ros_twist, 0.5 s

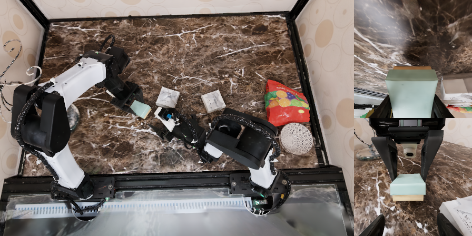R 244 53 54, 54 80 -26, 83 -56 1, 70. L 287 123 61, -27 -39 -88, 83 -56 -1, 50. Camera 4 -27 811, 30 0 -95, -3 -100 -1

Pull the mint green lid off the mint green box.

right_twist: {linear: {x: 0.044, y: 0.082, z: -0.034}, angular: {x: 0.04, y: -0.02, z: 0.03}}
right_gripper: {position: 0.070}
left_twist: {linear: {x: 0.001, y: -0.001, z: -0.002}, angular: {x: -0.01, y: 0.00, z: 0.00}}
left_gripper: {position: 0.048}
